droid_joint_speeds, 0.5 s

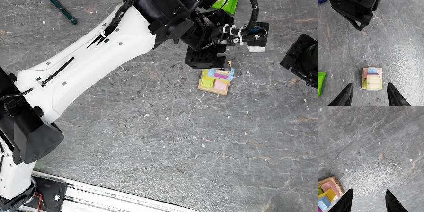R joints 10 111 97 -67 5 31, 403 -252 129, 16 -6 -99, -38 -93 0, 50. L joints -37 127 121 -55 30 45, 379 -86 173, 3 -66 -75, -100 -1 -3, 50. Camera 141 0 755, 17 4 -98, 23 -97 0

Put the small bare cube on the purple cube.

[0.00, 0.00, 0.00, 0.00, 0.00, 0.00, 0.45, 0.21, -0.22, -0.29, -0.07, 0.08, 0.24, 0.46]
